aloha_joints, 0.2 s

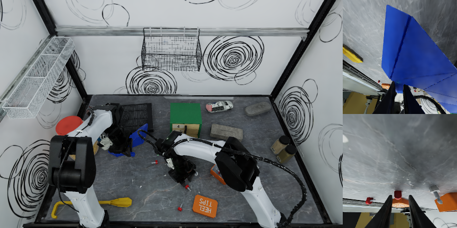R joints 53 132 101 -80 -4 13, 201 -13 27, -26 -24 -94, 64 -77 2, 34. L joints -4 104 78 -70 17 -81, 301 236 101, -13 -28 -95, 97 -22 -6, 16. Camera -117 58 861, 64 -1 -76, 0 -100 1
[-0.068, 1.818, 1.356, -1.225, 0.292, -1.409, 0.17, 0.917, 2.302, 1.760, -1.391, -0.076, 0.229, 0.36]

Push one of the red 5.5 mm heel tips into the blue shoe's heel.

[-0.068, 1.818, 1.356, -1.227, 0.292, -1.409, 0.00, 0.920, 2.327, 1.754, -1.386, -0.094, 0.218, 0.36]
